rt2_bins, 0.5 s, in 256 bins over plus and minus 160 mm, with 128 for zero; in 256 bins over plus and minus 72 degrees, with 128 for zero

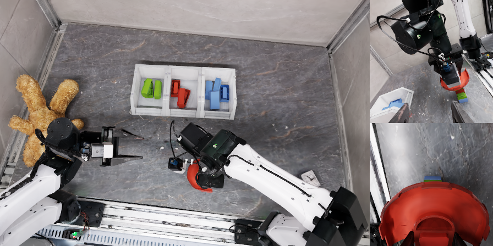R 142 -107 116, 0 0 -100, 100 -3 0, 41. L 168 93 221, 3 -100 0, -91 -3 -42, 48. Camera -28 -41 878, 39 3 -92, 11 -99 2

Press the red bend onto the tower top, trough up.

0 128 128 126 128 128 128 189 128 128 128 128 128 128 125
